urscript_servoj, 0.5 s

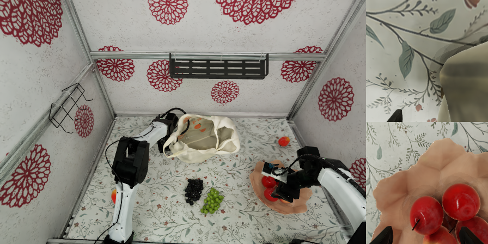R joints -10 75 53 -63 -20 -71, 236 -289 106, 18 30 -94, 89 -46 2, 70. L joints -16 130 104 -54 -1 -32, 460 174 34, 18 -3 -98, 25 -97 8, 50. Camera -96 73 818, 70 3 -71, 4 -100 -1
servoj([-0.1774, 1.3098, 0.9283, -1.0923, -0.3485, -1.2315]) # right
rq_move(65) # right
servoj([-0.2878, 2.2718, 1.8182, -0.9481, -0.0137, -0.5506]) # left
rq_move(118) # left

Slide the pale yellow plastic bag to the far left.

servoj([-0.2222, 1.1651, 0.9072, -0.9197, -0.2414, -0.4945]) # right
rq_move(61) # right
servoj([-0.2902, 2.2749, 1.7845, -0.9146, -0.0176, -0.5552]) # left
rq_move(119) # left
